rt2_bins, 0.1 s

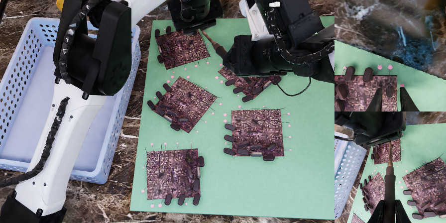R 338 -14 98, 41 57 -72, 30 -82 -48, 15. L 481 67 24, 23 8 -97, 34 -94 1, 26. Camera -121 -3 736, 48 14 -87, 7 -99 -12

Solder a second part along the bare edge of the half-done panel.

0 128 128 128 129 127 128 255 123 138 151 126 126 128 182
